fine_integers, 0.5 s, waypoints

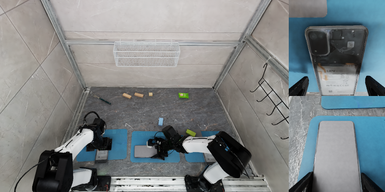R 175 -31 17, -2 71 -70, 100 2 0, 77. L 181 285 29, 1 0 -100, 6 -100 0, 92. Camera -133 31 891, 66 -1 -75, 1 -100 1
17470,-3148,1737,-17391,-17698,-7212,7707,18060,28542,2929,31385,1016,78,9212

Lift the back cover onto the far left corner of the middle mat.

17467,-3152,1744,-17387,-17699,-7222,5598,19118,24276,5427,30744,-4012,2404,9260
